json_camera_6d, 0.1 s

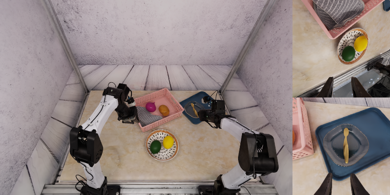R 369 104 965, -10 -4 99, 99 -9 10, 29. L -63 135 818, 47 62 63, 88 -27 -39, 28. Camera 907, 0 -67 -74
{"right": {"position": [0.369, 0.104, 0.965], "rotation": [-0.086, -0.995, -0.046, 0.991, -0.090, 0.095], "gripper": 0.029}, "left": {"position": [-0.063, 0.135, 0.818], "rotation": [0.069, -0.736, 0.674, 0.881, -0.273, -0.387], "gripper": 0.028}}

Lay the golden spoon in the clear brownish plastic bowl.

{"right": {"position": [0.370, 0.104, 0.959], "rotation": [-0.087, -0.995, -0.049, 0.991, -0.091, 0.093], "gripper": 0.030}, "left": {"position": [-0.063, 0.135, 0.819], "rotation": [0.069, -0.736, 0.674, 0.881, -0.273, -0.387], "gripper": 0.028}}
